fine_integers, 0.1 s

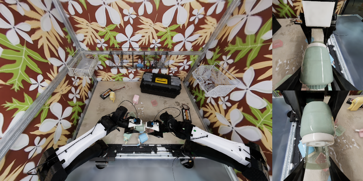R 120 -35 132, 8 73 -68, 99 -10 0, 53. L 129 48 157, -7 -82 -57, -100 8 1, 57. Camera -44 63 795, 63 0 -78, 0 -100 0
11994,-3512,13152,-18328,-16574,-8052,5328,12935,4793,15715,15686,-16834,8102,5720

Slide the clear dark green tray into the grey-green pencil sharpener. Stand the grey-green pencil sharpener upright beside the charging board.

12222,-3096,12907,-18277,-16189,-7583,1216,12932,4807,15671,15691,-16834,8095,1581
